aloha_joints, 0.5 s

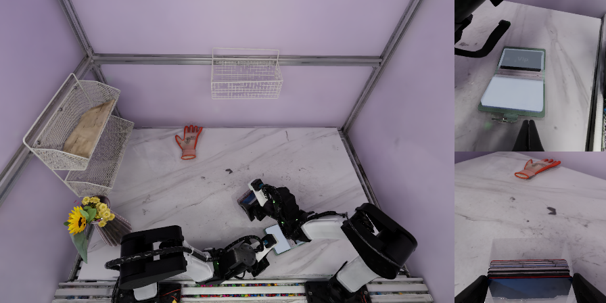R joints 38 93 30 35 -3 -3, 313 -38 72, 64 60 -48, 68 -73 0, 84. L joints -77 100 29 41 -13 -6, 125 -87 52, 41 -78 -48, -89 -46 0, 0. Camera -114 67 889, 63 -2 -78, -1 -100 1
[-1.340, 1.746, 0.506, 0.723, -0.229, -0.112, 0.00, 0.666, 1.616, 0.522, 0.605, -0.060, -0.046, 0.88]

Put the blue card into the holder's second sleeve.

[-1.340, 1.746, 0.506, 0.723, -0.229, -0.112, 0.00, 0.664, 1.566, 0.573, 0.508, -0.062, -0.046, 0.83]
